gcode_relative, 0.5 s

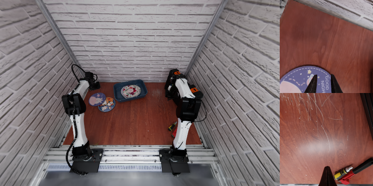R 414 -321 137, -5 9 -99, -17 -98 -8, 0. L 592 392 89, 50 4 -86, 31 -94 13, 25. Camera -51 -56 804, 63 -1 -78, 1 -100 1

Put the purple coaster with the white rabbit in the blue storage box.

T1 G91 G1 X0.0 Y0.0 Z0.0 A0.0 B0.1 C0.0 S0.0
T2 G91 G1 X6.2 Y18.3 Z-45.5 A2.0 B0.9 C-1.0 S25.7
